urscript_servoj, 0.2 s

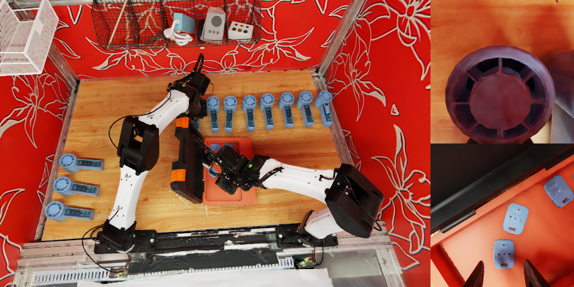R joints 55 88 49 -28 -2 -3, 192 -30 51, 22 34 -92, 84 -54 0, 42. L joints -28 137 117 -52 -9 -27, 485 72 38, 34 -1 -94, 0 -100 2, 30. Camera -103 5 888, 47 -1 -88, -3 -100 0
servoj([0.9531, 1.5279, 0.8540, -0.4812, -0.0326, -0.0478]) # right
rq_move(143) # right
servoj([-0.4921, 2.3996, 2.0467, -0.9135, -0.1523, -0.4630]) # left
rq_move(176) # left

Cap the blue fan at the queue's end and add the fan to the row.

rq_move(142) # right
servoj([-0.4931, 2.4151, 2.0529, -0.9186, -0.1523, -0.4661]) # left
rq_move(255) # left
